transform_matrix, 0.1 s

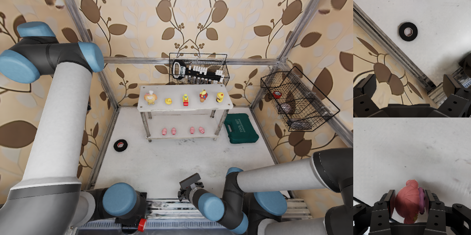R 79 26 72, 44 24 -87, 47 -88 0, 38. L 322 483 439, -1 0 -100, -68 -73 1, 85. Camera -132 81 880, 65 -1 -76, 0 -100 1
right matrix: 0.764 0.471 0.441 0.079 0.407 -0.882 0.237 0.026 0.501 -0.002 -0.866 0.072; gripper: 0.038
left matrix: 0.730 -0.683 -0.012 0.322 -0.683 -0.730 -0.002 0.483 -0.007 0.010 -1.000 0.439; gripper: 0.085

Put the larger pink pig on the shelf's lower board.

right matrix: 0.778 0.454 0.435 0.119 0.394 -0.891 0.225 0.021 0.490 -0.003 -0.872 0.105; gripper: 0.000
